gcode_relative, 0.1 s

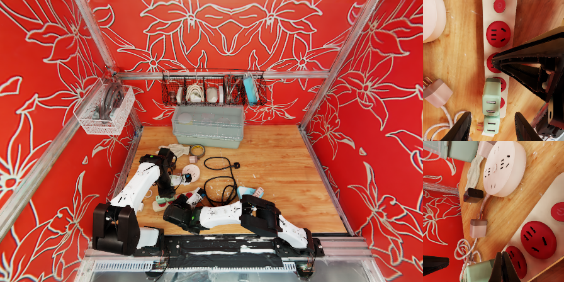R 209 216 57, 81 30 -50, -31 -50 -81, 0. L 208 266 114, -1 -4 -100, -96 -29 2, 50. Camera -128 63 883, 64 1 -77, 0 -100 -1

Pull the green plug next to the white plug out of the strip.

T1 G91 G1 X0.5 Y0.0 Z-0.3
T2 G91 G1 X0.0 Y0.0 Z0.0 A0.1 B0.3 C0.0 S49.5
